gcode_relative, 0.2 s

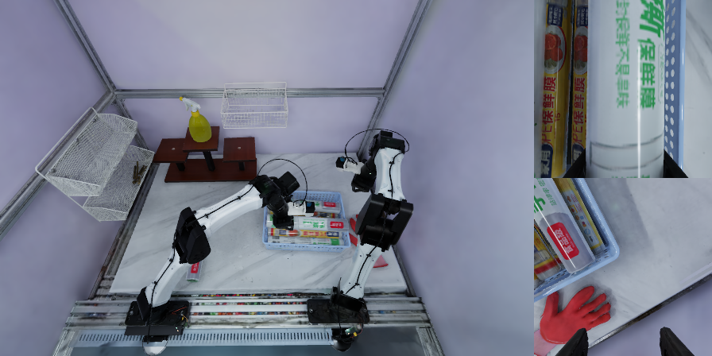R 408 -425 193, 21 6 -98, 85 -50 15, 55. L 274 -155 131, -5 -40 -92, -100 6 3, 47. Camera -119 -71 884, 63 0 -78, -1 -100 -1

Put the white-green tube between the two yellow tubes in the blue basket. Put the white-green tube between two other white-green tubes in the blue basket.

T1 G91 G1 X0.0 Y0.0 Z0.0 A0.0 B0.0 C0.0 S54.2
T2 G91 G1 X0.1 Y-1.3 Z-9.3 A-0.9 B-0.5 C0.0 S1.2
